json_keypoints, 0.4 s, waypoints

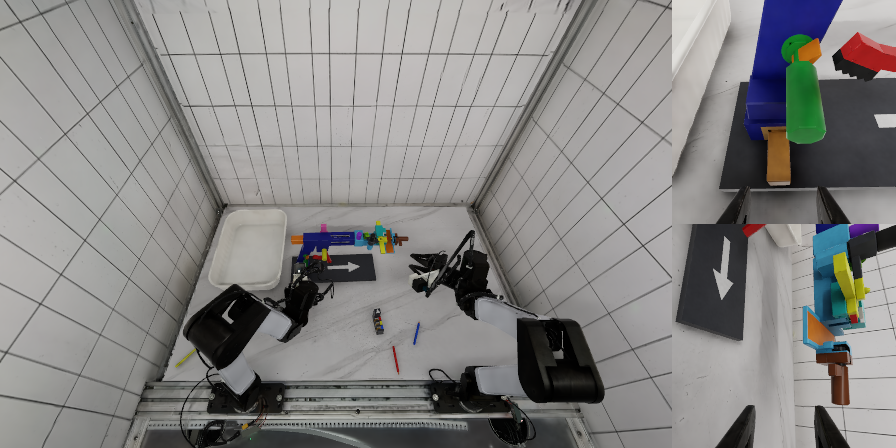R 349 -189 157, 64 71 -29, 43 -2 90, 35. L 336 173 46, 87 4 -49, 3 -100 -1, 35. Camera -120 61 893, 65 0 -76, 0 -100 0
{"right": {"points": [271.6, -273.6, 191.9, 337.3, -188.2, 132.3, 360.7, -189.2, 182.1]}, "left": {"points": [231.8, 168.3, 105.0, 337.0, 145.0, 45.3, 335.0, 200.2, 45.9]}}

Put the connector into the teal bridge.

{"right": {"points": [251.2, -252.4, 198.1, 281.0, -163.4, 118.4, 322.5, -161.8, 154.8]}, "left": {"points": [228.1, 169.2, 106.8, 334.2, 147.5, 48.1, 331.2, 202.7, 48.4]}}
